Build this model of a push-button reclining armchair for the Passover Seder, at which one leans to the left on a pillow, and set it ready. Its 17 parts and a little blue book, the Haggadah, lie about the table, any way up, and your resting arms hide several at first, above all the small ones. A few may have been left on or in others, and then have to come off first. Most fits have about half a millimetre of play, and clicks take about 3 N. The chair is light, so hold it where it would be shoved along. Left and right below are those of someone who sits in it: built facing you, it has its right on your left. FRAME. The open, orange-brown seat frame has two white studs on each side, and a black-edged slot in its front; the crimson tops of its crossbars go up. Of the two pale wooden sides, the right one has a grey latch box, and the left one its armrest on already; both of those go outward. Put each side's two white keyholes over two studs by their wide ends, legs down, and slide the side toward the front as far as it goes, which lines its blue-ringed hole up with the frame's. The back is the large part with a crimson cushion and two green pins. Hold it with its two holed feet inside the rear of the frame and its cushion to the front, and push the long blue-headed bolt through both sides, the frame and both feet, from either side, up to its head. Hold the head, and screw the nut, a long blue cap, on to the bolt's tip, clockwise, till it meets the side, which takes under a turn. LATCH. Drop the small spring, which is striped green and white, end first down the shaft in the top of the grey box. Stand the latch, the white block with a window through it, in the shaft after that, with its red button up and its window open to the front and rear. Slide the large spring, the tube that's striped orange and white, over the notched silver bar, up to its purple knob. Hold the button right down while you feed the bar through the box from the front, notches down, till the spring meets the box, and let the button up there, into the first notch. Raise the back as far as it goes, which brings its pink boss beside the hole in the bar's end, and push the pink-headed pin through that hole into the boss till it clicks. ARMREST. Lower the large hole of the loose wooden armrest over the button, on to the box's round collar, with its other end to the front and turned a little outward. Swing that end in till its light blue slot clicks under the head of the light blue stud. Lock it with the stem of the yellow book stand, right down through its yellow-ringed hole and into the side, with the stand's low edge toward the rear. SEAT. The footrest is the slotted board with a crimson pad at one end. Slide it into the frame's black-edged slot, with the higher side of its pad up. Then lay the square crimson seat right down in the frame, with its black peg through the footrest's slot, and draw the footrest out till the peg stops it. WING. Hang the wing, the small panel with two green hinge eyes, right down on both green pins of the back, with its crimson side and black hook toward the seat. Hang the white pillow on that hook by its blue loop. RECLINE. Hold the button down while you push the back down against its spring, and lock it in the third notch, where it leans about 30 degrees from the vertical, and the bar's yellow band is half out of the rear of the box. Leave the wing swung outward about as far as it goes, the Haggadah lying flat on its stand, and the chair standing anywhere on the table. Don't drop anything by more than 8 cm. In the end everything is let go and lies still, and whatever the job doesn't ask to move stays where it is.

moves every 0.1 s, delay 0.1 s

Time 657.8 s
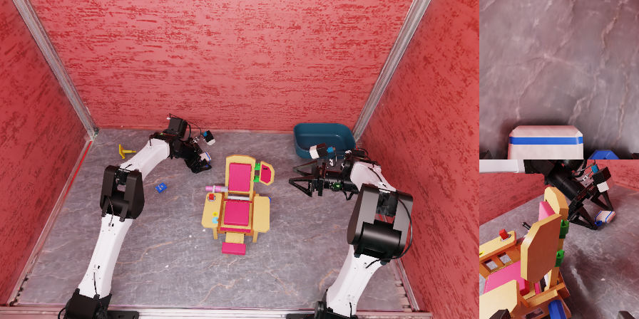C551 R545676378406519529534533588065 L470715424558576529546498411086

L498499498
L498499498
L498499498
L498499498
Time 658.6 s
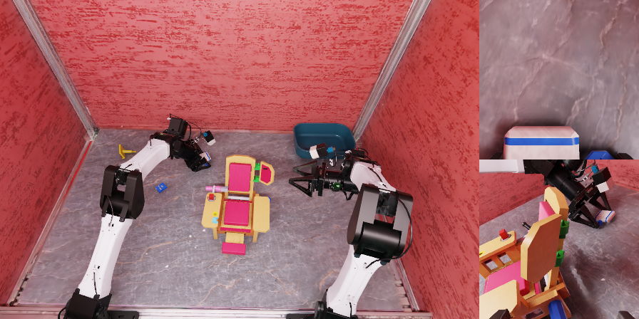C551 R545676378406519529534533588065 L471716424558576529547498412067

L498499499500500501491
L498499499500500500491
hold
hold
hold
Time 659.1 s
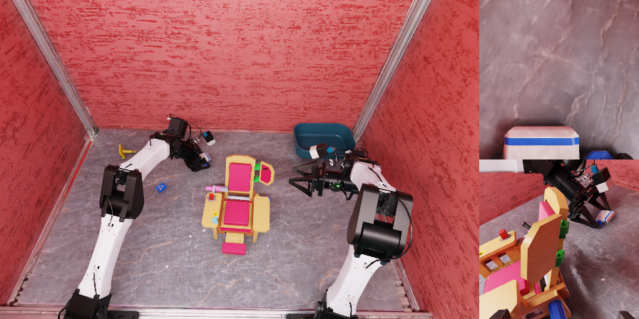C551 R545676378406519529534533588065 L470715423557577529547498412067

hold
L499492498
L498485495
L497473491500498497490
L497462489500495494490
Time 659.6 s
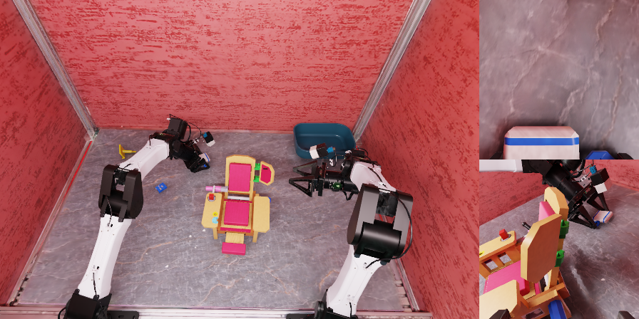C551 R545676378406519529534533588065 L470715421556578527547497412067

L500449488501490489490
L502439490503485485490
L507434492504482481490
L511434495505480478490
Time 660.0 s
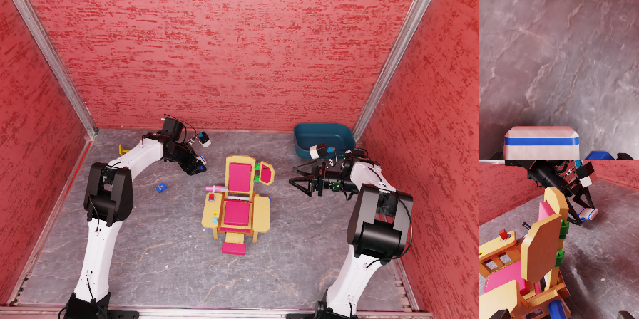C551 R545676378406519529534533588065 L467707412556578527554490417067

L514437496505478477490
L515441496504478476490
L519444495504478476490
L520445496504478476490
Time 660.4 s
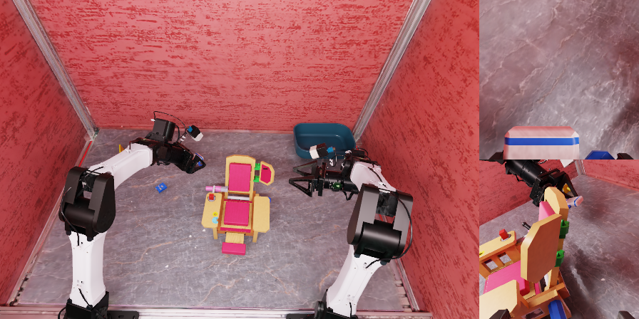C551 R545676378406519529534533588065 L467694405560570538569479431068

L519446497504477476490
L518446498504476476490
L518448497504476476490
L518449497504476476490
